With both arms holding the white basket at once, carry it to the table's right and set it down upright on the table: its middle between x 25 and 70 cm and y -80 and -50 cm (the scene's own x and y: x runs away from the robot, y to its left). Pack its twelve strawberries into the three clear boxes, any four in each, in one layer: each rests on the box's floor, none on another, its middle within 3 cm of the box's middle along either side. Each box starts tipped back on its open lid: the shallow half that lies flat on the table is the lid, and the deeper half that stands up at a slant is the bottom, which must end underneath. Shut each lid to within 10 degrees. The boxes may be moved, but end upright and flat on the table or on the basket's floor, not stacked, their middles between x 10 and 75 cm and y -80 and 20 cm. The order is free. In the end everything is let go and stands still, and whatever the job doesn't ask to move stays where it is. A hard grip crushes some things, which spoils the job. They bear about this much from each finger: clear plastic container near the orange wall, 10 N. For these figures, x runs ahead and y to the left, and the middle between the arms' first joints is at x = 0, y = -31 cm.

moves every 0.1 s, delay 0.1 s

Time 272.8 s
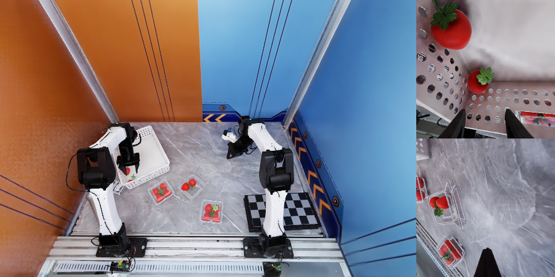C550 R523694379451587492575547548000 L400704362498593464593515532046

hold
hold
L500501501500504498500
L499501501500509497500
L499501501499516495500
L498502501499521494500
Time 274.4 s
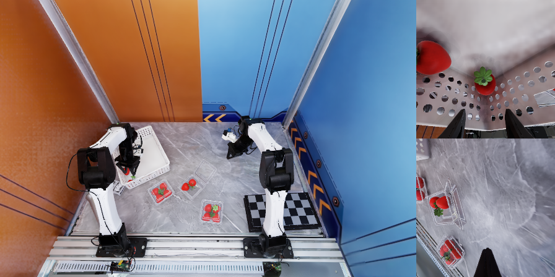C550 R523694379451587492575547548000 L397705361492592462595495468046

L498503502500529490500
L499503502500530490500
L499503502500530490500
L500502503501530490500
L499502503502529490500
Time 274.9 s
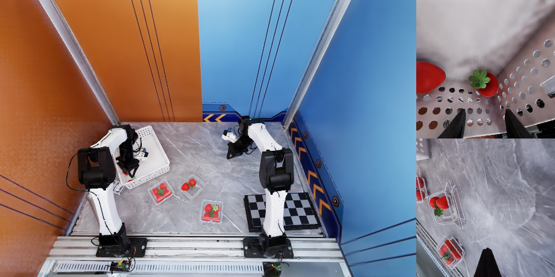C550 R523694379451587492575547548000 L396706360490592461579483440046

L500501503502529490500
L498508501503524492500
L496515499504518494500
L496519497504512496500
L496518500506508497500
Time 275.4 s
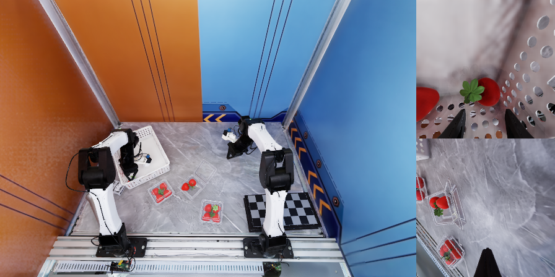C550 R523694379451587492575547548000 L395713357488590459560474424046

L496515503508505498500
L496515503508503498500
L497507506508502498500
L498500508507502498500
L499496508507502499500
